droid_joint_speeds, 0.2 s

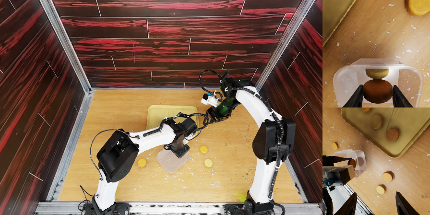R joints 8 116 106 -82 -30 -21, 362 -162 168, -11 49 -87, 47 -74 -48, 57. L joints -52 114 84 -50 -1 -3, 260 -15 65, 12 -13 -98, -74 -67 0, 41. Camera -116 57 885, 62 1 -78, 1 -100 -1

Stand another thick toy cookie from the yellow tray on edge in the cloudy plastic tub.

[0.00, 0.05, 0.03, -0.03, 0.00, 0.00, 0.35, 0.00, 0.13, -0.06, 0.20, 0.00, 0.00, 0.61]
